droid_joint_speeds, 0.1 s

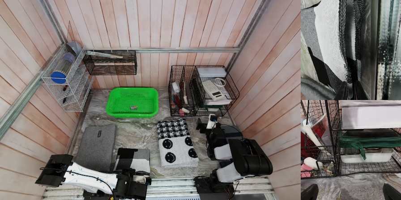R joints -3 88 10 69 4 1, 356 -332 102, 97 -11 -19, -12 -99 0, 88. L joints -99 67 31 -57 -32 -3, 64 154 44, 52 -4 -85, -85 12 -52, 9. Camera -102 48 885, 63 -1 -77, -2 -100 0

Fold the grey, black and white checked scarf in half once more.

[0.00, 0.00, 0.00, 0.00, 0.00, 0.00, 0.00, -0.06, 0.11, -0.11, 0.17, -0.05, -0.06, 1.00]
